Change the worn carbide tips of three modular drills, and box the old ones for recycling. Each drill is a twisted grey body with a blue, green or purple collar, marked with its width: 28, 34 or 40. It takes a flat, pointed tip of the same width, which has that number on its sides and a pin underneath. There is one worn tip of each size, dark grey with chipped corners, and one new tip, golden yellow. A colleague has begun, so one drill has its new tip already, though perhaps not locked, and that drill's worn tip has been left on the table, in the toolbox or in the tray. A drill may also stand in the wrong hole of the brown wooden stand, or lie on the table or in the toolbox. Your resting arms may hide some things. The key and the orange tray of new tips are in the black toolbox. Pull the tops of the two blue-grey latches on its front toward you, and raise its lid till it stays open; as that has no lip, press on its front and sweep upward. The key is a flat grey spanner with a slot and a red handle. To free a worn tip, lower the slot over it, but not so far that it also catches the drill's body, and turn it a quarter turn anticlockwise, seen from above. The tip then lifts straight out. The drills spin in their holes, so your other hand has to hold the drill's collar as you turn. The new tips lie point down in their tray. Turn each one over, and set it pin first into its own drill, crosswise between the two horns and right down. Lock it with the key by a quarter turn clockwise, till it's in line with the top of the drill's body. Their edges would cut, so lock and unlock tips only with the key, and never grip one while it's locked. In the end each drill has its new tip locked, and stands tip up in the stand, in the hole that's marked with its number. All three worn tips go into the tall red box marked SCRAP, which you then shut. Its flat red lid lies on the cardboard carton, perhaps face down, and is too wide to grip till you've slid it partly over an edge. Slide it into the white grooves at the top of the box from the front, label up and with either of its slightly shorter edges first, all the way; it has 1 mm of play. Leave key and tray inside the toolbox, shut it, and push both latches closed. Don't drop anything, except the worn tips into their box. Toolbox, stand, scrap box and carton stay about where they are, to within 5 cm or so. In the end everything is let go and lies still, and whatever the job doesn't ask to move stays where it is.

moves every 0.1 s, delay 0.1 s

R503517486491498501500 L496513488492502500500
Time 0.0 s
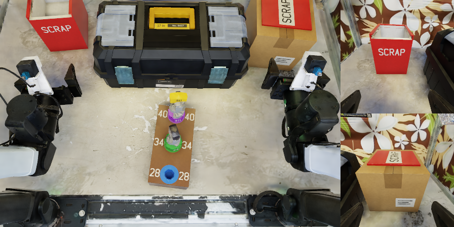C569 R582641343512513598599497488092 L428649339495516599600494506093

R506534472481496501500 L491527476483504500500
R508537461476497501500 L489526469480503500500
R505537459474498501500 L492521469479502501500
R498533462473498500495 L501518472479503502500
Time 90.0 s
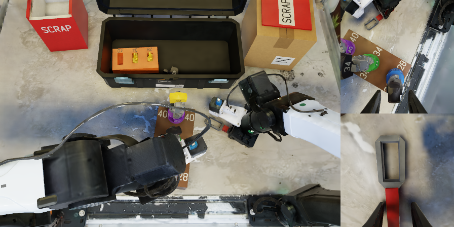C569 R550679307484598512551498586036 L502636272545588516539496408038

R506497484493500497500 L502500500
R506486483493501497500 L502497500
R506474483493501498500 L502497500
R499463492496505499500 L501498500500501499470
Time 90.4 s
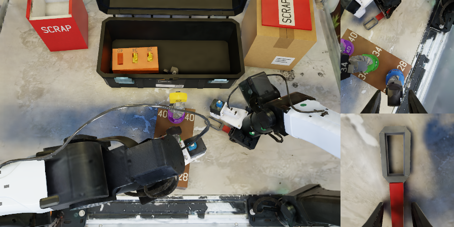C569 R551678303486599507551501586036 L502637272546587516539496408038

R491456501500509500500 L501499500500501500470
R484447507502514501500 L501499500500501500485
R480441508502517500500 L501499500500501500492
R474434518504519501500 L501499500499501500492
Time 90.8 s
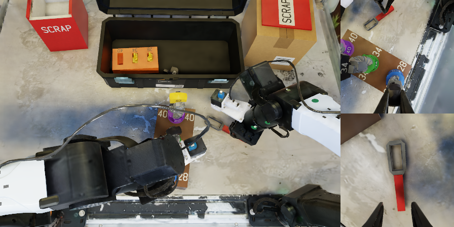C569 R548665305486599509558501582036 L502637272546587516538497408016

R469431527506521501500 L501499500499501500492
R464438538507522502500
R461447545508523503500
R459462551508524503495 L498494499
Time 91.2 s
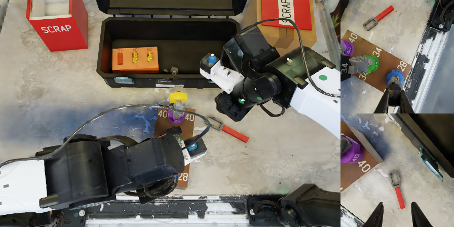C569 R535644316484596521571497570036 L502637272546587515537497407016

R456470555508525504495 L496489499499500502490
R453482561509526505500 L493485498499500503490
R451491564511527506500 L491484498499500504490
R451503563512528506500 L492475498499500504490
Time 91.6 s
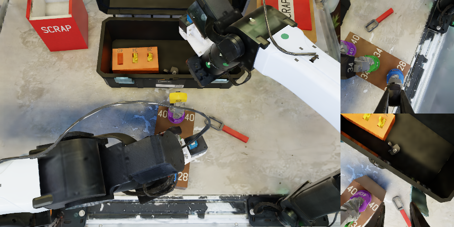C569 R520638334486594530585496553032 L502633272547587515537496407016

R450510562513528507500 L493464498499500504490
R452517557513527507500 L487466512502498501490
R453521552513527507500 L477480525505496499490
R459520543512524506500 L458494542508490500490
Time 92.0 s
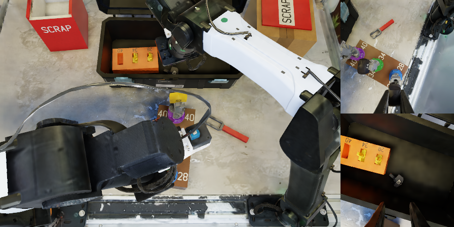C569 R503648353493591540596496527032 L501620276549585518539497408016

R462518537512522505500 L449494550510486499490
R466513530511518505500 L448489556513482496490
R468511526510514505500 L451487560516479494490
R479510517508509504500 L455486564518476493490
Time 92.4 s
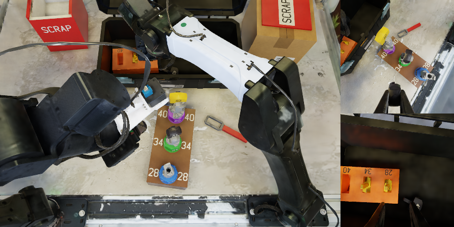C569 R493657361497589546599497511032 L485617291548581534555502417016

R489511511506504502500 L457484568520474491490
R495504507505502501500 L457481572522472490490
R496500506505502500500 L456479574524470490490
R496495506505502500500 L456476575526469489490
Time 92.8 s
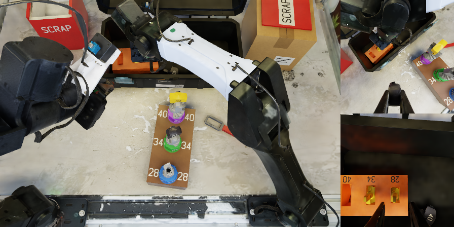C569 R490662363498588548600499507032 L469614311539570560578509438016

R497495506504501500500 L455475575527468489490
R497496505504501500500 L454477574527468488490
R497496505504501500500 L454479575526467487490
R497496504503501500500 L455486574525469487490
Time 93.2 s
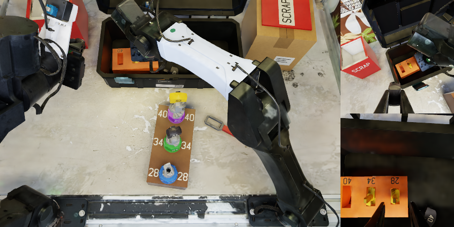C569 R490661363498587549600499507032 L454611333520552583594513470016

R497497503 L455489573524470487490
R497498502 L456493570523473488490
R498498501 L457495569522474489490
L458502566519478491490
